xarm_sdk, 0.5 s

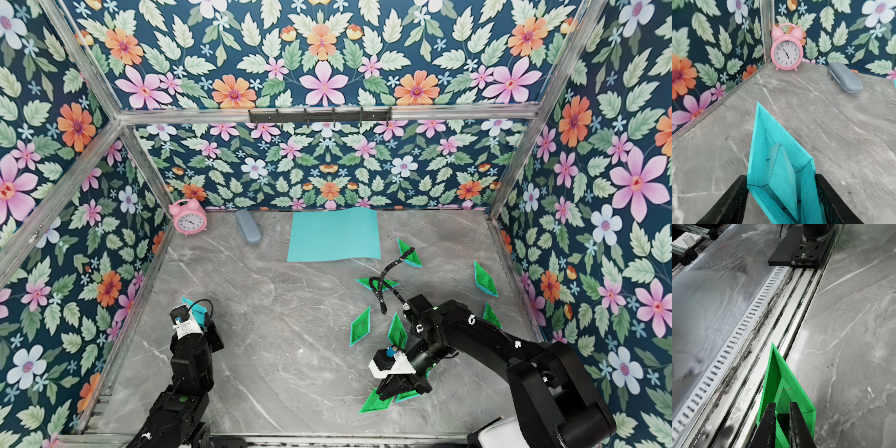R 111 -97 118, -47 70 -53, 88 41 -25, 9. L 268 353 124, 87 38 -32, 41 -91 2, 49. Camera -85 -24 910, 65 4 -76, 2 -100 -3
right.set_servo_cartesian([110.9, -96.8, 118.3, -155.1, -54.0, 94.3])
right.set_gripper_position(85)
left.set_servo_cartesian([268.1, 353.2, 124.5, 176.8, -71.6, 27.2])
left.set_gripper_position(447)

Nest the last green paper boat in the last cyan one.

right.set_servo_cartesian([113.1, -99.9, 124.5, -158.3, -55.2, 93.4])
right.set_gripper_position(74)
left.set_servo_cartesian([272.0, 285.7, 117.6, 178.8, -70.0, 6.8])
left.set_gripper_position(432)
